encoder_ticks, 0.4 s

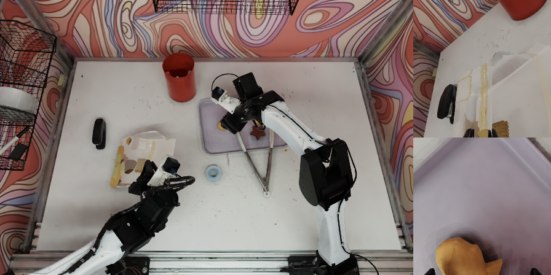R joints 26 132 107 -42 -12 -27, 472 -44 39, 26 36 -90, 81 -59 0, 69. L joints -48 61 23 2 -55 15, 276 199 142, 92 19 -34, -9 -75 -66, 12. Camera 34 34 906, 39 0 -92, 0 -100 0
2339,3550,3262,1575,1914,1745,69,1500,2738,2314,2074,1424,2214,12

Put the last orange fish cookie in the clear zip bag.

2347,3570,3216,1643,1905,1746,70,1511,2733,2320,2055,1450,2206,0
